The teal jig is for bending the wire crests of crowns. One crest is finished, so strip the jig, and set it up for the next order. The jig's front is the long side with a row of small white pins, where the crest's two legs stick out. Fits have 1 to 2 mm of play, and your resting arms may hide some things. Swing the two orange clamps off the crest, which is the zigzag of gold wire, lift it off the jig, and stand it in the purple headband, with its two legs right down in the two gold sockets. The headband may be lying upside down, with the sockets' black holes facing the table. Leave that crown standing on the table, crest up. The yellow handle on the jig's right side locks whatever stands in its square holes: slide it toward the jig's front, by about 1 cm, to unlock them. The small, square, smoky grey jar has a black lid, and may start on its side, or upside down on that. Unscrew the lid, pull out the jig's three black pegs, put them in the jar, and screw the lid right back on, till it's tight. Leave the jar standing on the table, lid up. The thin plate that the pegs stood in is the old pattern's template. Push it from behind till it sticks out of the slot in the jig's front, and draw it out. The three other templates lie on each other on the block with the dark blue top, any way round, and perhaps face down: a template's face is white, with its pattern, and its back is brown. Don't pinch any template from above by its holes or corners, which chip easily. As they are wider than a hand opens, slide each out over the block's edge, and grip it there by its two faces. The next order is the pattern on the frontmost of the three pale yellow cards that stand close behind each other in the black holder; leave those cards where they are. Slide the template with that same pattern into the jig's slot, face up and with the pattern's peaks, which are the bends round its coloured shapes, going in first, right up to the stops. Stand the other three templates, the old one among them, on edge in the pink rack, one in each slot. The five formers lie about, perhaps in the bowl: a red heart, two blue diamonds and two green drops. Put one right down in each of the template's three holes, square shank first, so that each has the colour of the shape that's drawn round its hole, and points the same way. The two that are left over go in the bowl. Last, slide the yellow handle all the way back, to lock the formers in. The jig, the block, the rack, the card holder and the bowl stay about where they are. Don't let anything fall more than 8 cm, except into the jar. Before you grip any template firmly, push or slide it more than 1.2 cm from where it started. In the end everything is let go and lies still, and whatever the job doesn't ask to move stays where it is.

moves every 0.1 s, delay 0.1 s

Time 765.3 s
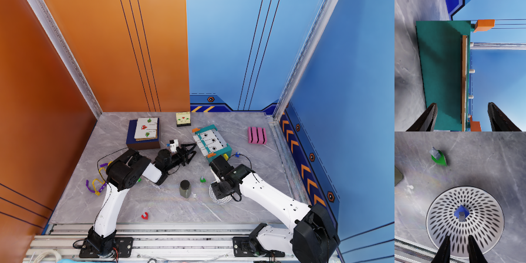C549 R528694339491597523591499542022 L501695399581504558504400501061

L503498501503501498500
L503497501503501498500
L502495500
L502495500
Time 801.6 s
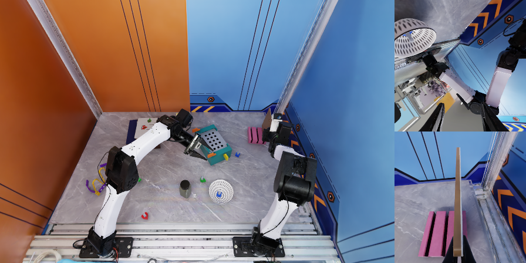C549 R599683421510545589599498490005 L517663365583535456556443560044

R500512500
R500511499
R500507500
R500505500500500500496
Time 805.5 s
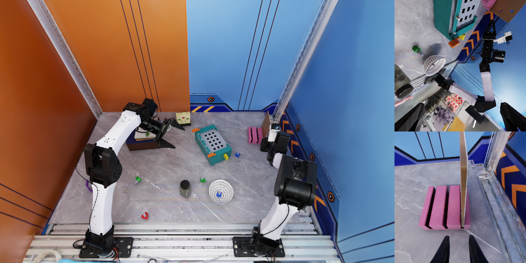C549 R596692410509553584599499490023 L480658387588545483548425546091

R490488483497495499500 L467484512518496503500
R486492479494494499500 L463484516520496504500
R487491483496495499500 L469486513518496504500
R483492486495494499507 L468489515518496505500
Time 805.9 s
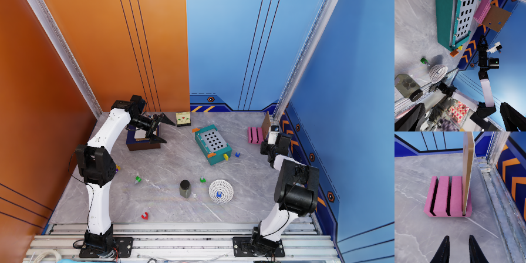C549 R594693404508559580600498492023 L469657393587548493547421540091

R478494488493492500507 L468489516520496505500
R473495487491491499500 L464489519521495506500
R479492490493492499500 L470489515518496505500
R480489492494492499500 L469491516519495507500
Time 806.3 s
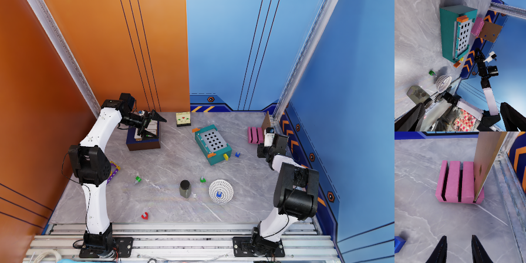C549 R587696399502568573600498500029 L459657400586551505547417532091

R480487493494492499500 L468494516519495508500
R476486494493491498500 L464494519521494508500
R482483497496493498500 L471492516518495507500
R482484496496493498500 L470493517519495508500
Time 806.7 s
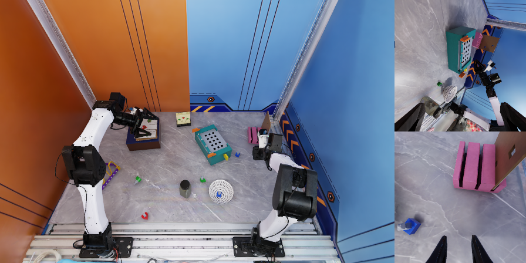C549 R579698396495576565600498509029 L448660406583554518549416524091

R482486493494493498500 L469494519520495509500
R478487492492492498500 L464496521521493511500
R475486494493491498500 L459497524522492512500
R475486495493492498500 L458498525523491513500
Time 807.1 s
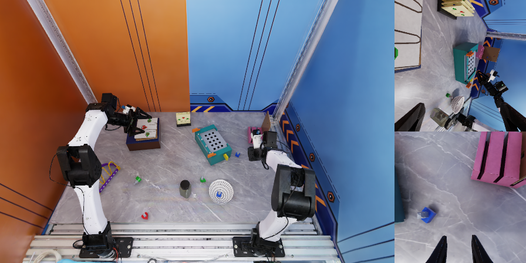C549 R572699394492582557599499517029 L439663411578556528553417519091

R476488496493492498500 L461497525523492514500
R478489499495493498500 L462500524523492514500
R481491502496493499500 L462501524523492515500
R482495504496494499500 L460503523522491515500
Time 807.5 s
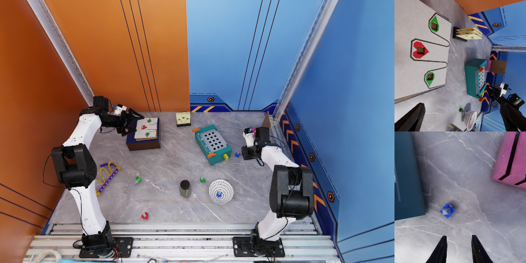C549 R564697393488585551597499525029 L427670417570558541559420513091

R488496504497495499500 L469495519519493513500
R492502505498497499500 L471497518519493514500
R496506505 L472501517518493514500
R497508507499499500500 L473504515516493514500
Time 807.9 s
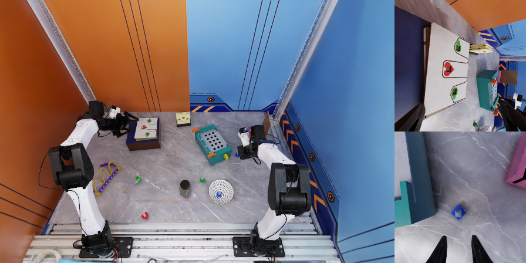C549 R560700393487588546596499529029 L418678421561560551565425510091

R498503508 L475505514514493513500
R499497508 L478504513514493512500
R500492509503500500500 L483503512513494511500
R500491509503500500500 L485500511512495510500
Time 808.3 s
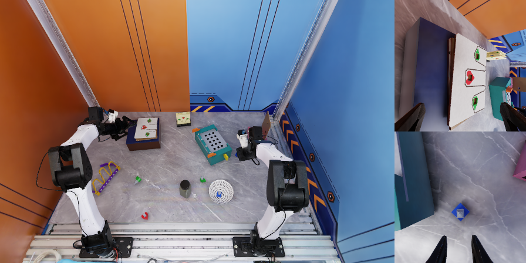C549 R560702393487589544596500529029 L414686423555562557570429510091

R500491509503500500500 L486494512513496510500
R499491509503500500500 L487498510511496509500
R499492507 L491501508510496509500
R500496504 L495502508509497508500
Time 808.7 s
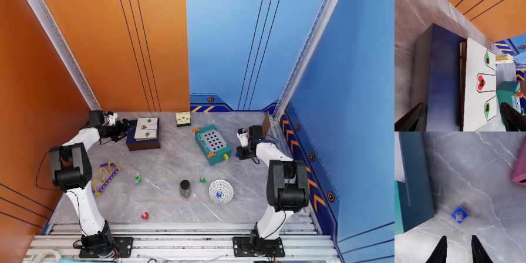C549 R560700394487588546596499529029 L412689424551561560572431509091

R500498501 L496497508509498507500
L497496508508498506500
L496497507507499505500
L497500505506499505500
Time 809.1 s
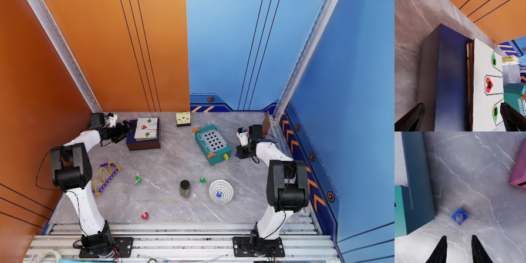C549 R560700395487588546596499529029 L411691424549561562573433508091

L497502504505499505500
L498505504504499504500
L497506504504499504500
L497505504504499504500
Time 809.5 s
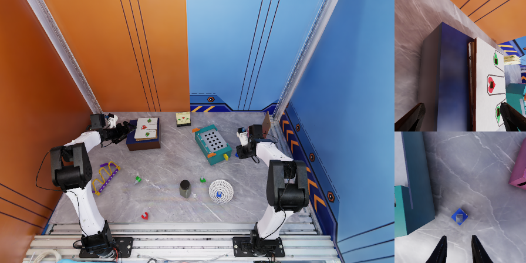C549 R560700395487588546596499529029 L411692424549561563574433508091

L497505504504499504500
L497504504503499504500
L498503505503499504500
L498503505503499504500
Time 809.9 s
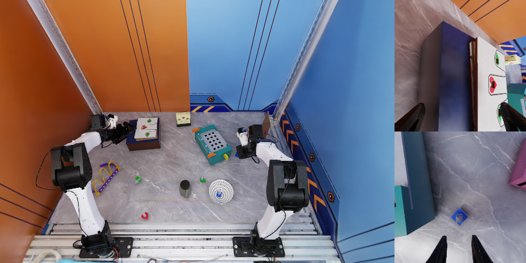C549 R560700395487588546596499529029 L411692424549561563574433508091

L498502505503499504500
L497502504503499504500
L498502502502499503500
hold
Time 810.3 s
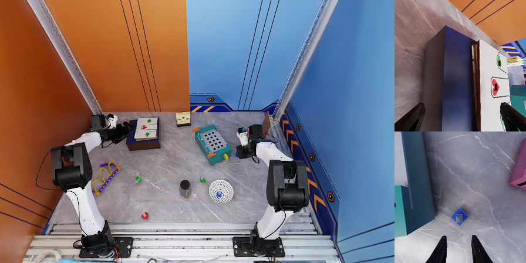C549 R560700395487588546596499529029 L410693425546561565576435507091

hold
L502498501
L502498500
hold
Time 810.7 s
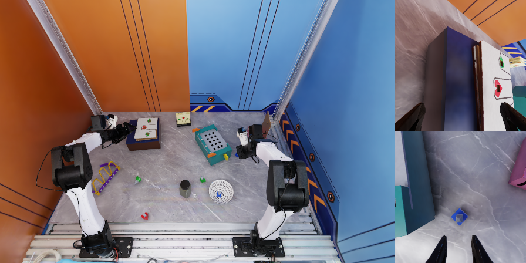C549 R560700395487588546596499529029 L410693425545561565576436507091

hold
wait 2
L501504501501500499500
L502509502502501499500
L502509502
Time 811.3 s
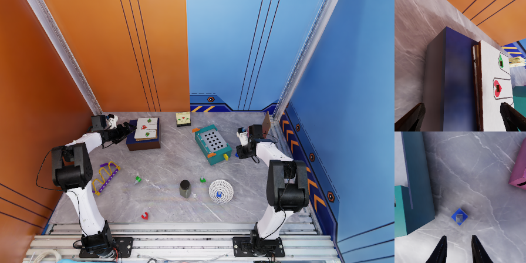C549 R560700395487588546596499529029 L410694425545560566577436506091

L502511501500501498500
L502510500
L502511499
L502510498
